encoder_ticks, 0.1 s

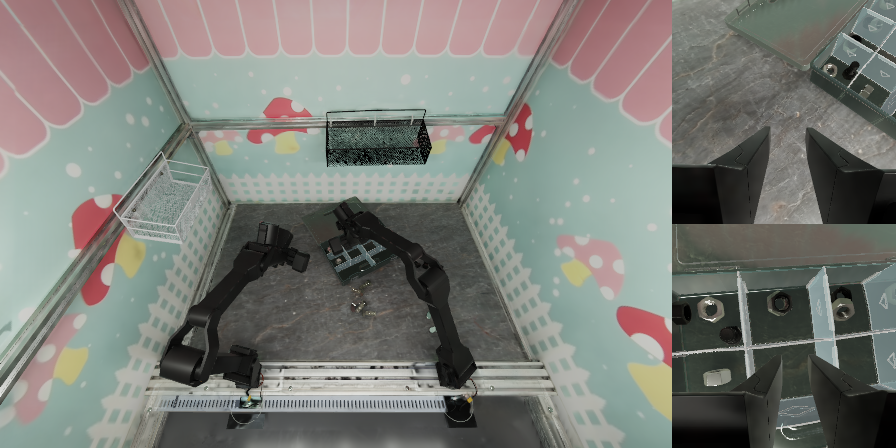R joints 37 129 112 -53 12 11, 440 -26 91, 40 3 -92, 37 -92 13, 17. L joints -13 78 54 -25 8 8, 355 195 156, 61 -29 -74, -42 -91 1, 23. Camera -128 38 895, 64 0 -77, -1 -100 0
2465,3516,3324,1447,2190,2171,17,1894,2932,2665,1767,2135,2137,23

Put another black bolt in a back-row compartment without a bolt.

2387,3442,3216,1438,2135,2099,18,1894,2932,2665,1767,2135,2137,24
